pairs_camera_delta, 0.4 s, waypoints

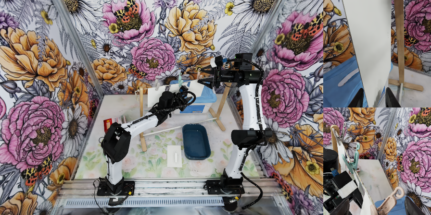R 199 -160 685, -94 -10 33, 24 -88 41, 69. L 160 -65 807, 80 -42 44, 59 69 -42, 30. Camera 882, 0 -65 -76

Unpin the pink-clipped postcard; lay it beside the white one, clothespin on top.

R: position x=-4 y=+0 z=+8 rotation rx=-0.4 ry=+0.7 rz=-0.5 grip=+1 | L: position x=+0 y=+2 z=+3 rotation rx=-0.9 ry=-0.7 rz=+0.6 grip=+1
